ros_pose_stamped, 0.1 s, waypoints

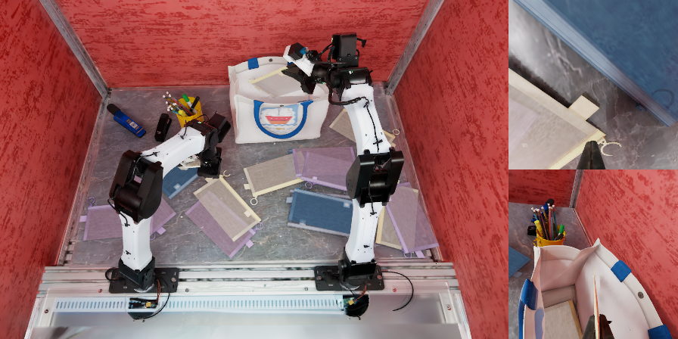R 531 -125 313, 45 81 -37, 88 -34 33, 4. L 340 113 43, 1 0 -100, 100 -9 1, 0. Camera -142 -30 982, 47 0 -88, -1 -100 -1
right_pose: {position: {x: 0.5314, y: -0.1249, z: 0.3131}, orientation: {x: -0.627, y: -0.543, z: -0.525, w: 0.192}}
right_gripper: {position: 0.0035}
left_pose: {position: {x: 0.3397, y: 0.1132, z: 0.0431}, orientation: {x: 0.737, y: 0.676, z: 0.002, w: 0.002}}
left_gripper: {position: 0.0000}

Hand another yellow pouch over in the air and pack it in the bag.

right_pose: {position: {x: 0.5337, y: -0.1179, z: 0.2891}, orientation: {x: -0.637, y: -0.542, z: -0.513, w: 0.194}}
right_gripper: {position: 0.0000}
left_pose: {position: {x: 0.3390, y: 0.1127, z: 0.0418}, orientation: {x: 0.741, y: 0.672, z: 0.001, w: 0.006}}
